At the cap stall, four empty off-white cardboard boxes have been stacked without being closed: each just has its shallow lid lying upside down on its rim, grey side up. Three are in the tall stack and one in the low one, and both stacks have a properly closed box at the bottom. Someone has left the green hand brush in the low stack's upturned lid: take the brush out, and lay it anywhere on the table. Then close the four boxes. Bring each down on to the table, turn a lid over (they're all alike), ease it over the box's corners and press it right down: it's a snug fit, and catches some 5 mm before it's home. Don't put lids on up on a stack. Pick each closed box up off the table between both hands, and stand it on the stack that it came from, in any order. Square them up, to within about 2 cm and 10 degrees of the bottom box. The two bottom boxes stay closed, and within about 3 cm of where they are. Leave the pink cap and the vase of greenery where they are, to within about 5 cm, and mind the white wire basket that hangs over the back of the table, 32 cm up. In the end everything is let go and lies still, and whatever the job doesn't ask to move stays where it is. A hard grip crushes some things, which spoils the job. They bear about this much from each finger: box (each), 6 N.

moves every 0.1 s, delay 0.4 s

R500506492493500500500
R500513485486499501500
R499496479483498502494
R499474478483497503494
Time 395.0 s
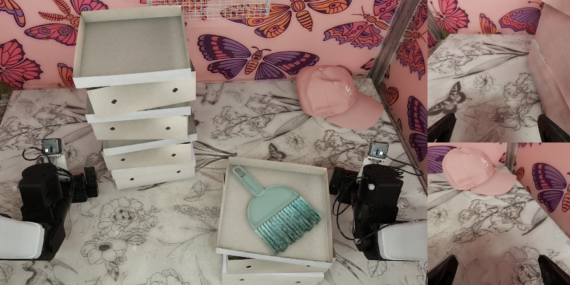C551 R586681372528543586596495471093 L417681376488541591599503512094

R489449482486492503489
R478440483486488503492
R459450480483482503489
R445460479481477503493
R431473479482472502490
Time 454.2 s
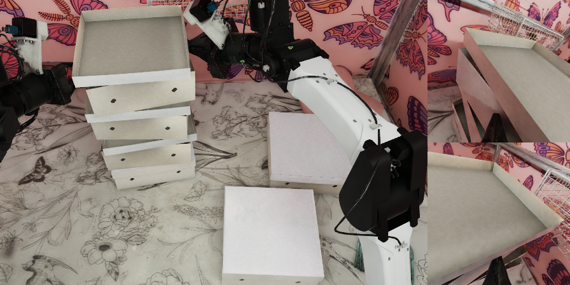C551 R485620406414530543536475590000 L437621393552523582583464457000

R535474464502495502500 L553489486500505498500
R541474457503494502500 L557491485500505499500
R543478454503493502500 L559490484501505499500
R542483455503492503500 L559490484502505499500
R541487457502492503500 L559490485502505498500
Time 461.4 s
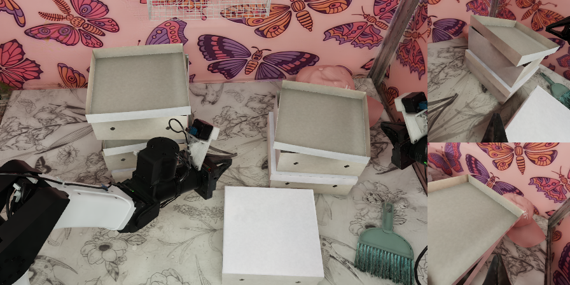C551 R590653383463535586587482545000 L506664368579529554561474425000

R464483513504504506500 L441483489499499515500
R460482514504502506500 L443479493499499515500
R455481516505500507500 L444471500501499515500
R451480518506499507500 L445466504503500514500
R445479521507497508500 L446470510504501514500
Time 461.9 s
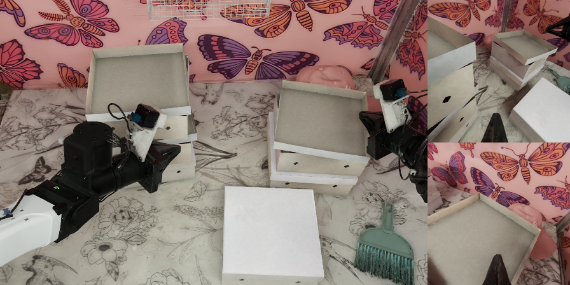C551 R575646384463533587589487543000 L480647363572532562568488428000

R440481524506496508500 L449474513504503514500
R436484527506495509500 L455482520505506514500
R434484529506495509500 L460488525506509514500
R432485528506495508500 L468500530507513513500
R431487528506494508500 L473506533509516513500
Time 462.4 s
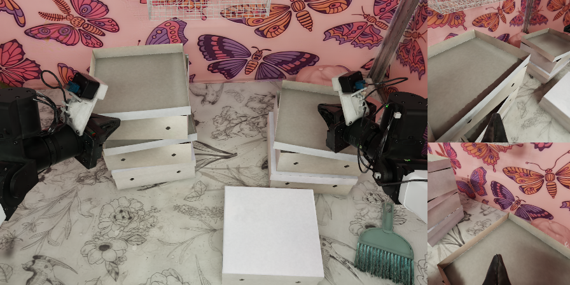C551 R552642386452528583586493551000 L453631368558538572576506435000

R431490527506494508500 L482516537510520511500
R430494527505494508500 L487523541511523510500
R436497525504495507500 L495530540511523507500
R441498522504496506500 L500532538510521505500
R454497522504499505500 L508527530509517503500
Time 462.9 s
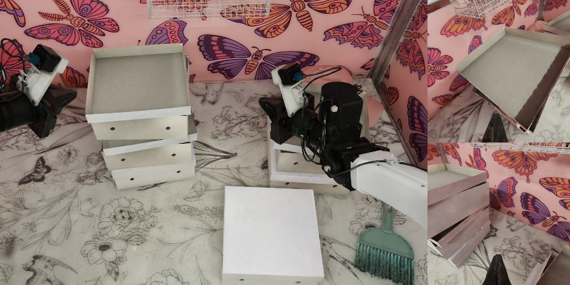C551 R521643391438524574576499565000 L433628381555542573570524433000

R463497523504500504500 L512519526507513501500
R474496523503502504500 L516509518505509499500
R481495522503503503500 L518504513503507498500
R488495517503503503500 L516500507502506498500
R491496513503503503500 L512498505501505498500
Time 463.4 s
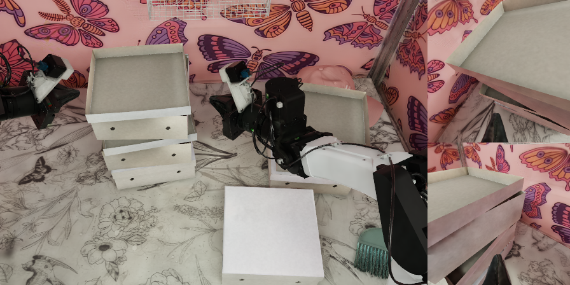C551 R497646396428521566568502573000 L428644397565543563553534422000

R493498509502503502500 L508498503500504498500
R494498509502503502500 L507499502500503497500
R494497509502503502500 L506500502499503497500
R494497509502503502500 L506501501499503497500
R495498507502503502500 L506502501498503498500
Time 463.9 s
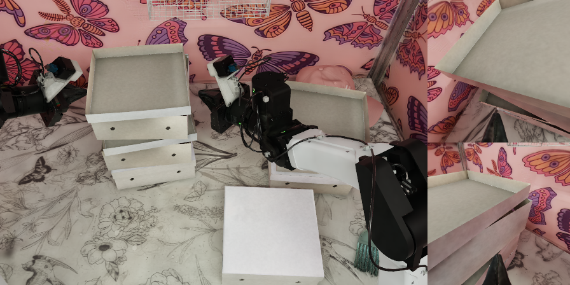C551 R492646400427520566567502574000 L430646400567542562549538422000

R497497505502502502500 L505501500
R499497503 L504499499
R500496502 L502500498
R501498501 L500501498
hold
